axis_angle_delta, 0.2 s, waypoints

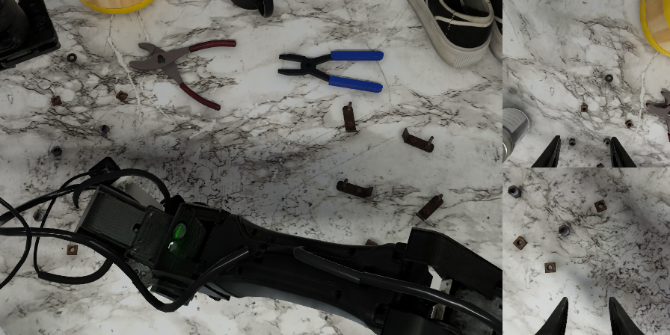R 205 154 50, 34 31 -89, 66 -75 -2, 38. L 434 321 116, 19 8 -98, 40 -91 1, 47. Camera -1 9 858, 35 2 -94, 1 -100 -1

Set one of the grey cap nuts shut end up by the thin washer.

right position: 3.1 5.6 -0.5; rotation: 0.44 -0.87 -0.22 3.7
left position: 0.3 0.6 0.2; rotation: 0.55 -0.67 0.50 1.4; gripper: 4.6
